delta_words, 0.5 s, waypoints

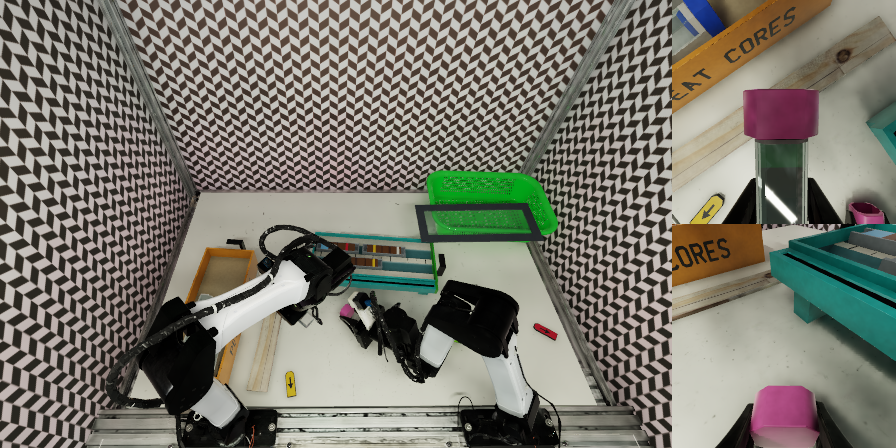R 40 861 395, -72 35 60, 64 1 77, 35. L -107 743 366, -36 88 29, 63 0 78, 30. Camera 883, 0 77 63, 100 -1 0

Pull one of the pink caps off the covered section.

R left 3 down 2 away 6 tipaway 1 ccw 1 close 12 L right 0 close 12
